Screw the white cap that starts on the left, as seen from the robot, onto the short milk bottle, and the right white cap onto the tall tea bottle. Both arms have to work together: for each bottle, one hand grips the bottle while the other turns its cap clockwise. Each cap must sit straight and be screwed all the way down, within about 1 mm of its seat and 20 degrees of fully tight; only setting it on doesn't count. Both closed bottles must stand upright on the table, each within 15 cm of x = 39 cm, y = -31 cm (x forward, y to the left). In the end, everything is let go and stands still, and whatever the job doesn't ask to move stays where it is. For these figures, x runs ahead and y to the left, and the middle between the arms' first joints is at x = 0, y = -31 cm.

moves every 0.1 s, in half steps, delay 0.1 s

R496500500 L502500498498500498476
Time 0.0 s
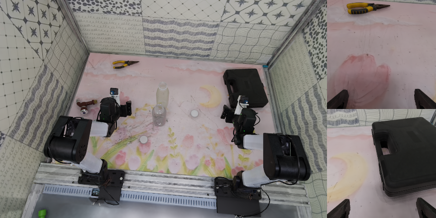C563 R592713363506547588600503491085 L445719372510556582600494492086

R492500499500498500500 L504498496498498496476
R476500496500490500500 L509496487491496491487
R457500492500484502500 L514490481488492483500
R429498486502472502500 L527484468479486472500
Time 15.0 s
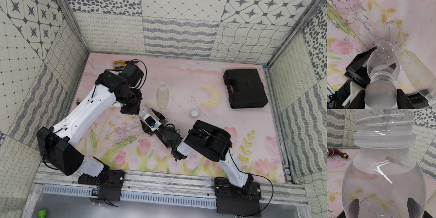C563 R479707351435503576572471563061 L475681343521597512512485598039

L512514505
L513516507
L510520505
L510522505
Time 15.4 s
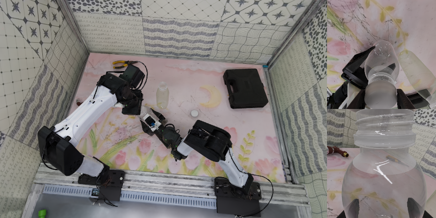C563 R479708351435504575571470564061 L476683344523596513512484598039

R500496500 L506524503
R502496500 L506522505
L506522505
R502496502 L506524505
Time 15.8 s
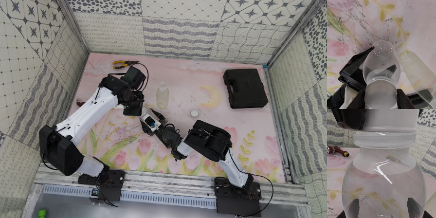C563 R479708351434505575571470564061 L477686344523596514512483598039

R500494500 L506524503
R500490500 L504520502509544511500
R498488498 L504516502518588521500
R498486498 L504514500526626528500
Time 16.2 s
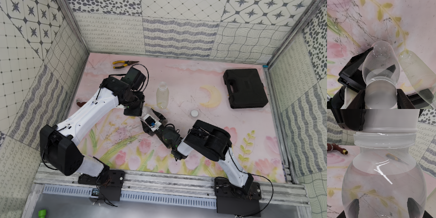C563 R480709351435506576571470563061 L477687344524596514519481596039

R496486498 L504514500531646531500
R496486498 L504514500535656533500
R496486498 L502514500535662535500
R496488498 L502514500535664535500
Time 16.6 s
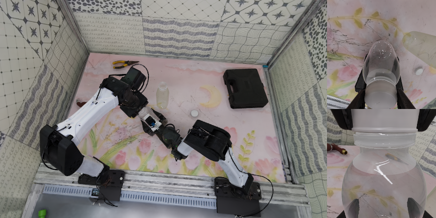C563 R480709351435506576572470563061 L476688343522597514575474561039

R496488498 L502514500537666535500
R496488498 L502516500537668537500
R496488498 L502516500537668537500
R496490498 L502516502537670537500
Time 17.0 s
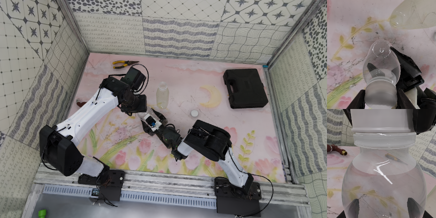C563 R480709351436505577572470563061 L475688343521597516598481489040

R494492497 L500500500500500500500
R487494491498492502490 L500500500500500500505
R485496491498490502490 L500502498496490498500
R494496497 L506502503
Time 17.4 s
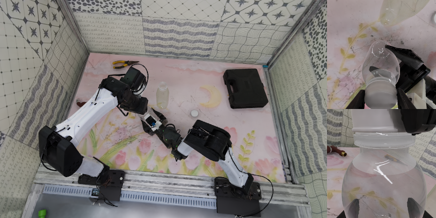C563 R480708351435504576572471563061 L475687344521596517594485468041

R496496498 L508508505
R498496500 L511514507
L511520509
R498496500 L513522509
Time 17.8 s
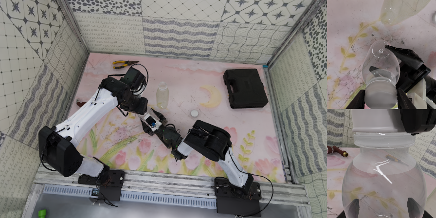C563 R480709351435504576572471564061 L474687343521596517594486469041

R498494500 L515520509506520503500
R500490502 L515516509511538507500
R500490502 L513514511515556511500
R498490500 L500500500500500500500
